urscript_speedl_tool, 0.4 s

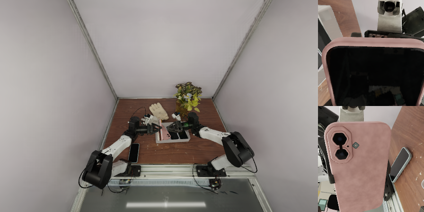R 66 692 373, -98 14 -11, 9 94 33, 94. L -9 685 367, 98 17 13, 20 -94 -28, 75. Camera 893, -1 76 65, 100 1 0

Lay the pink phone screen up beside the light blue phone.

speedl(in_tool([0.032, 0.029, 0.021, -0.70, -0.16, -0.11]), a=5) # right
rq_move(0) # right
speedl(in_tool([-0.065, -0.042, -0.052, 0.72, -0.12, -0.07]), a=5) # left
rq_move(104) # left
